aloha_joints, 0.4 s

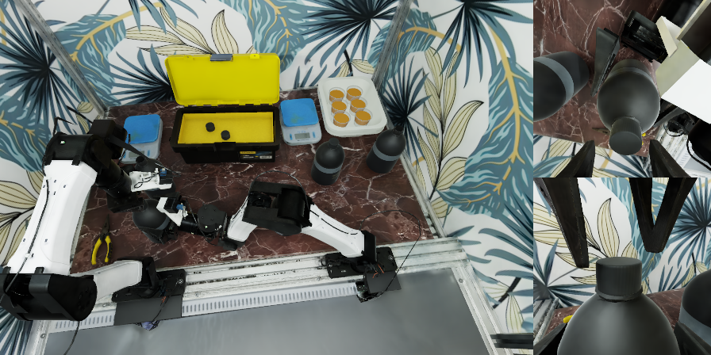R joints 73 140 72 79 1 0, 170 278 130, 28 94 18, 96 -29 0, 90. L joints -7 66 73 -92 0 71, 173 284 210, 7 -1 -100, -97 -21 -7, 46. Camera -181 -28 852, 51 -4 -86, -10 -99 -2
[-0.122, 1.153, 1.276, -1.602, 0.004, 1.238, 0.52, 1.276, 2.443, 1.250, 1.382, 0.011, -0.008, 1.00]

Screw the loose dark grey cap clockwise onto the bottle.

[-0.126, 1.105, 1.331, -1.617, -0.002, 0.621, 0.52, 1.276, 2.443, 1.250, 1.386, 0.012, -0.005, 1.00]
